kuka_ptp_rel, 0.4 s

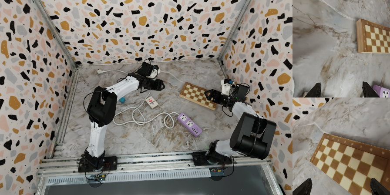R joints -27 79 37 -7 -35 3, 341 -367 107, 75 27 -60, -5 -89 -46, 88. L joints -35 122 96 -25 21 -19, 420 -58 109, 28 -62 -73, -46 -75 46, 60. Camera -155 40 879, 54 -1 -84, -5 -100 -2

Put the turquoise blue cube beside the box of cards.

R: PTP_REL {A1 2.83, A2 0.77, A3 3.41, A4 -6.05, A5 1.45, A6 -6.41}
L: PTP_REL {A1 3.29, A2 -3.86, A3 -2.76, A4 -6.19, A5 -1.64, A6 7.03}
L: GRIP(60.0)
